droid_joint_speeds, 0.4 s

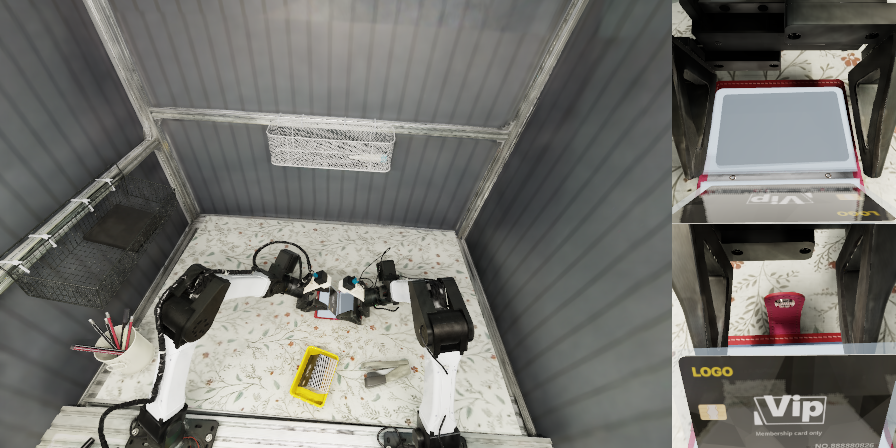R joints 10 121 65 -12 -59 -66, 369 -89 23, 3 88 -47, 100 -3 0, 95. L joints -28 125 74 0 51 43, 370 -38 41, -2 -87 -49, -100 2 0, 60. Camera -78 -69 843, 70 1 -71, 5 -100 3

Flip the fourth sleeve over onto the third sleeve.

[-0.09, -0.08, 0.08, -0.39, 0.07, -0.24, 0.00, -0.03, -0.01, 0.11, -0.18, -0.06, 0.04, 0.37]
